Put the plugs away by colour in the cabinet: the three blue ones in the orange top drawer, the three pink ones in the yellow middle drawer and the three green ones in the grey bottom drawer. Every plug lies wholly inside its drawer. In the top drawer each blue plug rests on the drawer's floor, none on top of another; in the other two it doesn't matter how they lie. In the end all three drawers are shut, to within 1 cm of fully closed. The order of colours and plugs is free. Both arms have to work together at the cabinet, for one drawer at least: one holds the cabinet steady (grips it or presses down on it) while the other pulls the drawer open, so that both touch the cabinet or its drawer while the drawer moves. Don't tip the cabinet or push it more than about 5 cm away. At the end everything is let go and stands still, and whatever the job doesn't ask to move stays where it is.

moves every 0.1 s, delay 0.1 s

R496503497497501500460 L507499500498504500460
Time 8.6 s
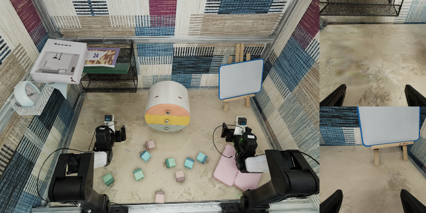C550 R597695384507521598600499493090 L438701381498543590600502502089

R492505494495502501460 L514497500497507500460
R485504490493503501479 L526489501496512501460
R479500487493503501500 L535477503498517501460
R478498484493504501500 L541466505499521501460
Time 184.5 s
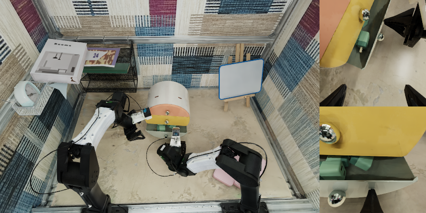C550 R522706371510532594599498490000 L478684366556582516528500404089

R492500518501499502500
R491498516501498503500
R491498515502499504500
R492499516502499503500
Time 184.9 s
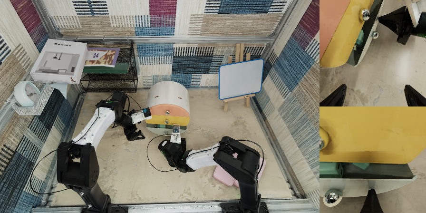C550 R523706375511533594599496490000 L478684366556582516528500404089

R493499517502499503500
R493499516502499503500
R492498516502499504500
R492498514502499504500
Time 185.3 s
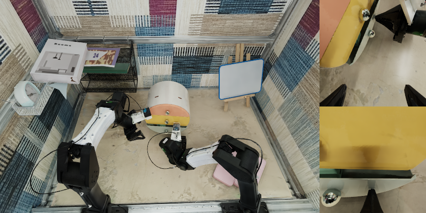C550 R524707378512533594599496489000 L478684366556582516528500404089

R491499512502499504500
R491499509502499504500
R491499508502499503500
R491498508502499503500
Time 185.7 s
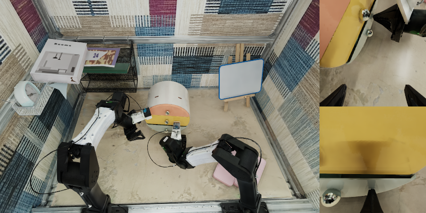C550 R524707379512533594599496489000 L478684366556582516528500404089

R491498508502499504500
R491498507502499504500
R493498506502499503500
R495499504
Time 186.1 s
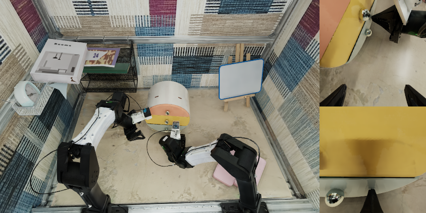C550 R522707381511532594599498489000 L478684366556582516528500404089

R497499502
R498499501
R499499501
R499499501
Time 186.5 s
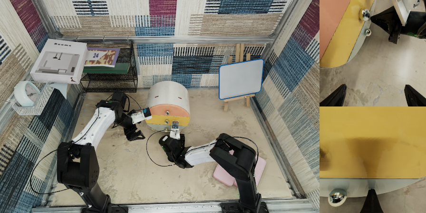C550 R522707381510532594599498490000 L478684366556582516528500404089

R500498494500501501500
R502497487500502500500
R502495475
R504493464499504499500
R504490457500503499540
R507488459500503498540
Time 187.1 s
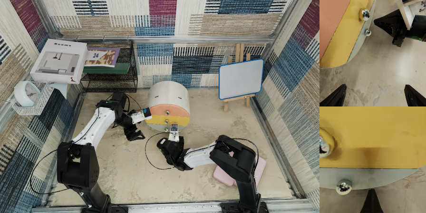C550 R519706374509532594600499491014 L478684366556582516528500404089

R512489466500504498540
R515493476500504497540
R515495479500504497540
R513495480501503497524
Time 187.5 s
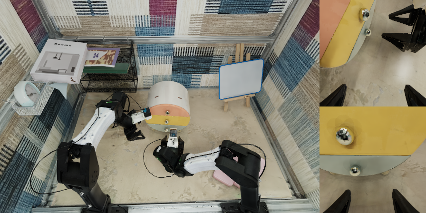C550 R518704368509533594600500491073 L478684366556582516528500404089

R511493480501503497508
R511492481501502498500
R511492483501503498500
R511491485501502498500
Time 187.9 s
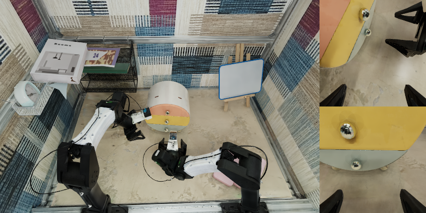C550 R517704364509533594600500491089 L478684366556582516528500404089

R510491485502502498500
R509490486502502498500
R510491488502502498500
R511492491502502498500
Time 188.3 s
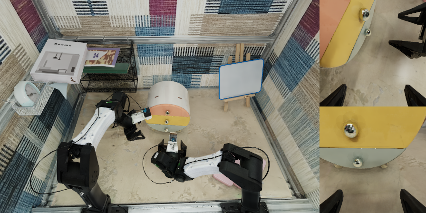C550 R517703362508533594600501491089 L478684366556582516528500404089

R511492493502503498500
R512492493502503498500
R511492493502502498500
R511492493502502498500
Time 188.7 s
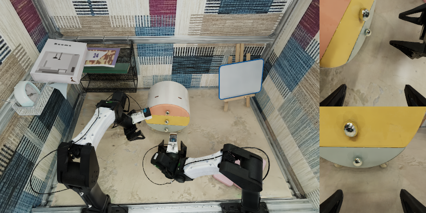C550 R517703361509533594600501491089 L478684366556582516528500404089

R509493494501502498500
R507497496
R505501498
R502502499
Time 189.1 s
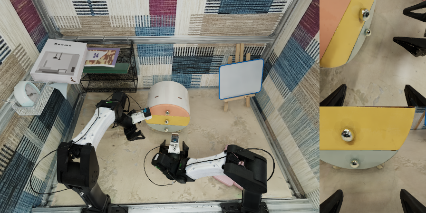C550 R519701360510531594599500489089 L478684366556582516528500404089

hold
hold
hold
hold
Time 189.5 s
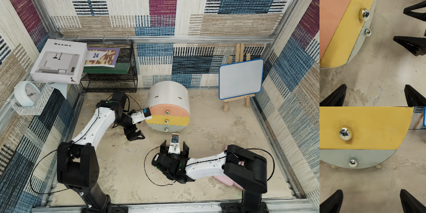C550 R520701360511532594599499489089 L478684366556582516528500404089

hold
hold
hold
hold
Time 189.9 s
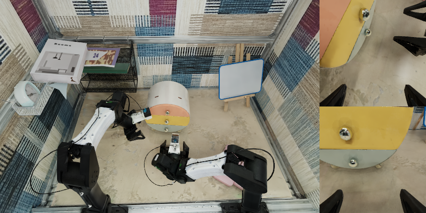C550 R520701360511532594599499489089 L478684366556582516528500404089

hold
hold
hold
hold
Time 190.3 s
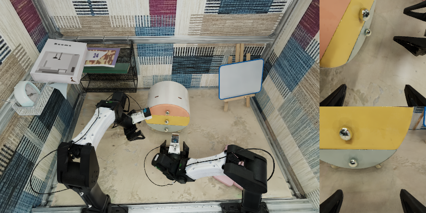C550 R520701360511532594599499489089 L478684366556582516528500404089

hold
hold
hold
hold
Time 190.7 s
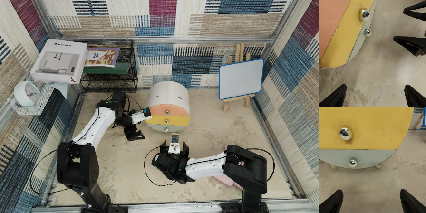C550 R520701360511532594599499489089 L478684366556582516528500404089

done
